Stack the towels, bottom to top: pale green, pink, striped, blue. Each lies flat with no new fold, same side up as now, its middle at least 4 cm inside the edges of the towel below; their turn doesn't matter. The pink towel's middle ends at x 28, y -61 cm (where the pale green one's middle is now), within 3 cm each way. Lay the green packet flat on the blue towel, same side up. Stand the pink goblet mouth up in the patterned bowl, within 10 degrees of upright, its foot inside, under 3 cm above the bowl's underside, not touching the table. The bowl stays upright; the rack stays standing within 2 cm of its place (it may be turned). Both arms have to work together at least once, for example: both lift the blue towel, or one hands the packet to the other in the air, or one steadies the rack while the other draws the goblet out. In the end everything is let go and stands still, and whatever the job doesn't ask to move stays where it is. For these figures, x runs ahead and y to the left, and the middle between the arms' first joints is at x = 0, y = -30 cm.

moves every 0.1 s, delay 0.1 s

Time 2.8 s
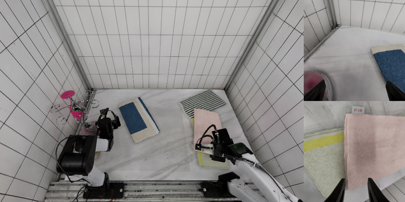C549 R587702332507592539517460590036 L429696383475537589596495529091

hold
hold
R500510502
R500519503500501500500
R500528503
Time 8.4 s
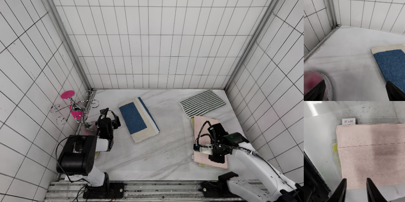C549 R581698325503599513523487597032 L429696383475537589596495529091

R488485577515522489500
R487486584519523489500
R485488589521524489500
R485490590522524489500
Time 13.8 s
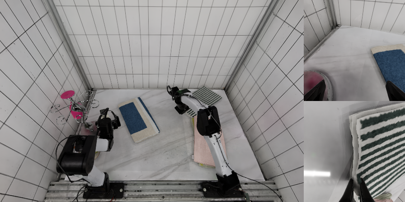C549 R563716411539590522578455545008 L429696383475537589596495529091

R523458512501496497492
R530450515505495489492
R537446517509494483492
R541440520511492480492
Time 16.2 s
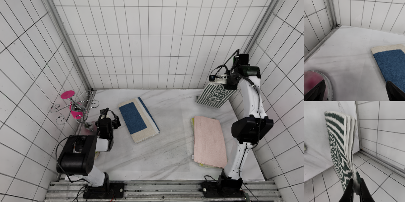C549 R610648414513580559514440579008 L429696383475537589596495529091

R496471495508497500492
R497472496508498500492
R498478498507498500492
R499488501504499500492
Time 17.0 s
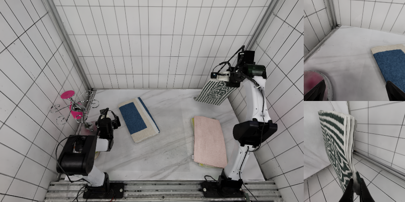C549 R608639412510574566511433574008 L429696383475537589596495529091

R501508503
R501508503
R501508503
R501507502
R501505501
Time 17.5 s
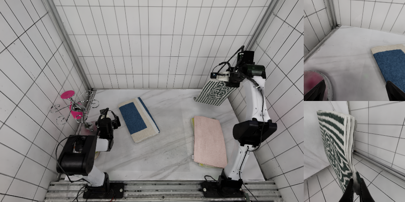C549 R608640413510575566511434574008 L429696383475537589596495529091

R501502500
hold
hold
R499500489498501500492
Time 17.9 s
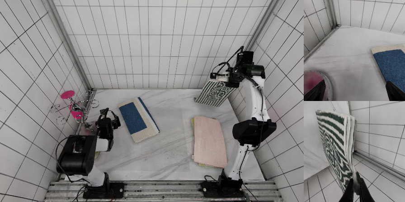C549 R609640413510575565511434574008 L429696383475537589596495529091

R497500478495501501492
R493498457491501502492
R491487437489501502492
R488483423488501502492
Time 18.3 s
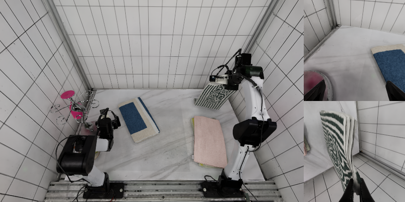C549 R608645408509580559512441580008 L429696383475537589596495529091

R487486419487501502492
R487505420484501503492
R487521423481501503492
R487533427481501504492
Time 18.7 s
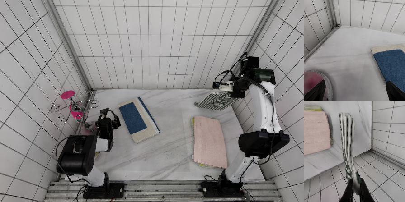C549 R605642387508587549512450586009 L429696383475537589596495529091

R487536431484501503492
R487537434488501503492
R487536438491501502492
R487536443493501502492
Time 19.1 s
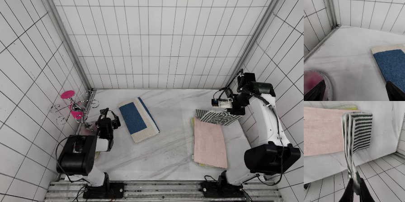C549 R602658363505595530514469594009 L429696383475537589596495529091

R487537446493501502492
R488539447492501502492
R488540446491501502492
R488541445489501502492
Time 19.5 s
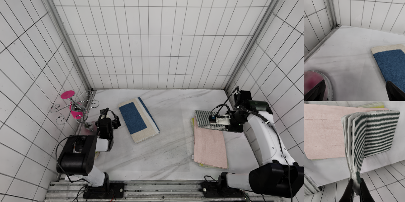C549 R599672347504597523515477596009 L429696383475537589596495529091

R488543444488500503492
R488544446487500503492
R488545447486500503492
R488545451486500503492
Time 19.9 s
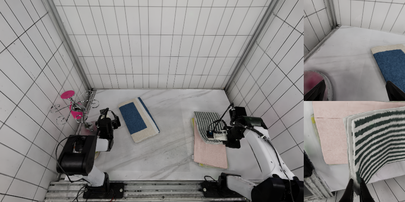C549 R597685333503599513516487598009 L429696383475537589596495529091

R489546455486500503492
R491546461488500503492
R492546467489500503492
R493537474491500503492
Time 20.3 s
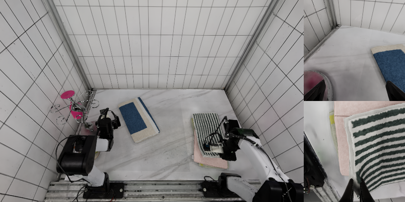C549 R595701321502600501516499599009 L429696383475537589596495529091

R493527480493500503492
R494514486495500503492
R494507488495499503492
R494503488495499503492
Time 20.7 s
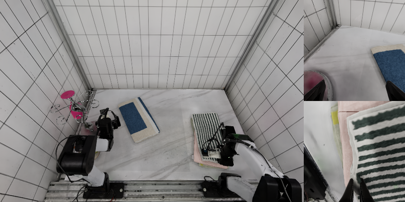C549 R595709318501600498517502599009 L429696383475537589596495529091

R494502488495499503492
R494501487495499503492
R494501487495499503492
R494501487495499503492
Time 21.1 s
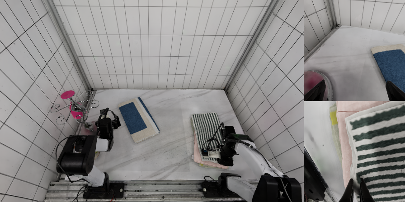C549 R594709318501600498517502598009 L429696383475537589596495529091

R495501489495499502492
R496500490496499502492
R498500491497499501492
R500500494
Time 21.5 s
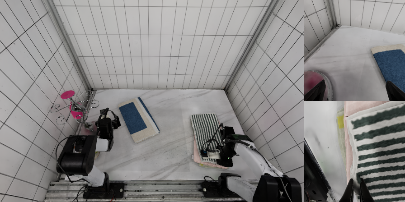C549 R593710316498600495516505599008 L429696383475537589596495529091

R501500496
R502500498
R502500500
hold
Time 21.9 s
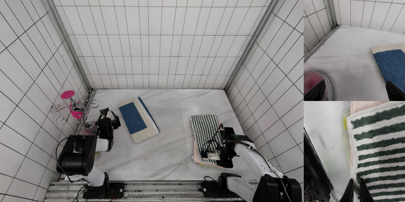C549 R593710315498600494516507598008 L429696383475537589596495529091

hold
hold
hold
hold
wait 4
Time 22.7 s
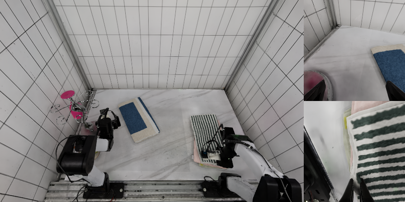C549 R593710315498600494515507599008 L429696383475537589596495529091

hold
R500500501500501499520 L502502498497501500493
R500500501500501499520 L505503496494502499493
R500493500500501500515 L510506491487505499478
R500485500 L515506489483507498482
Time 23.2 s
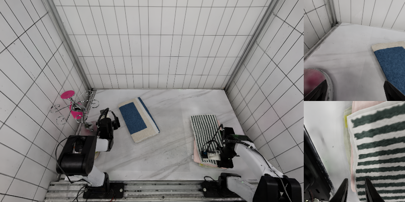C549 R593710315499600493515507599027 L429698382475541588596497529081

R500472501 L519509487479509497472
R500462503 L522517484475510497481
R477460513505496501506 L522527480471511497481
R454462520507492501506 L521531478470511497491
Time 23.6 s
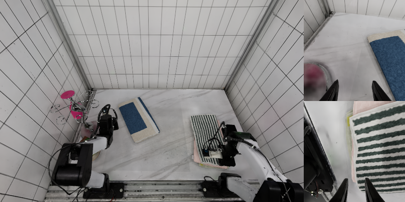C549 R592701316499600495514505599029 L433699379483558580598499522045

R434472527508490502505 L519533479471511497492
R429480531510494503500 L518535481473511498500
R427489535511497504500 L515537483477510499500
R424492541515498505500 L512535485481508499500
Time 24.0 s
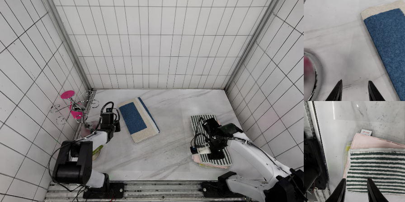C549 R573694322500600499493501600034 L437707376490574566599499515038

R421494547517497506500 L509528489488506499500
R418494549518496508500 L507521496493505500500
R416495550518494508500 L505514499497504500500
R415495550518492509500 L504510501499503500500
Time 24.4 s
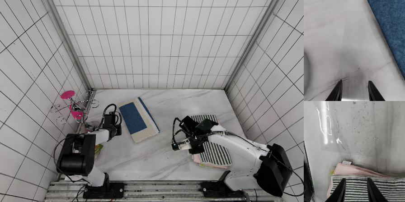C549 R551695332499600509481491598034 L439716372494583556599500511038

R415497548518491509500 L504505502
R417499547518491509500 L504504501
R419503544517490509500 L503503500
R420507543516489509500 L503504499
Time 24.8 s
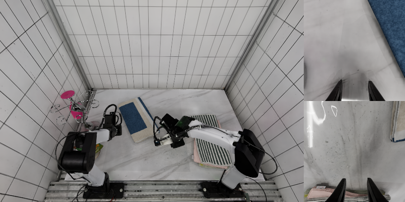C549 R527697343494598520470479593034 L439717373494582556599500511038

R425510540515489508500 L503504498
R428512538515489508500 L503504498
R441507530513491508500 L503504498
R453502524511493508500 L502503498
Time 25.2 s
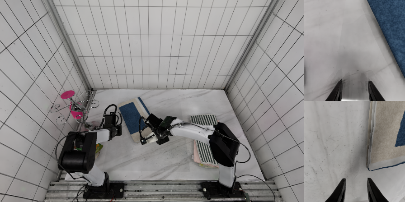C549 R507704352489595528460470586034 L439717373494582556600500510038

R468495517508496507500 L502502498
R476492513507498507500 L501502498
R481492510505499506500 L501502498
R484493508504499505500 L501502498
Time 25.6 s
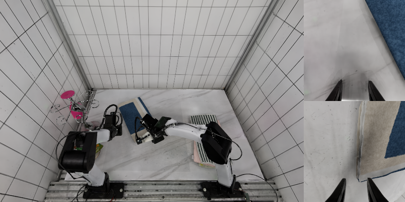C549 R502706356486594532457465583034 L439717373495582557600500509038

R484493507504499505500 L500502498
R485494506504499505500 L500502498
R487496505503500504500 L500502498
R491497503502500503500 L500502498
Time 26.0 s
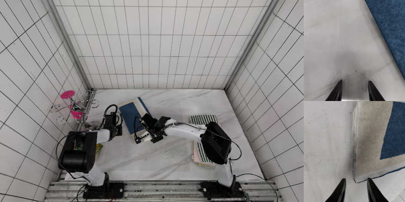C549 R499704357484593534457463582034 L440717373495582557600500509038

R495498503 L500502498
L500501499
hold
hold
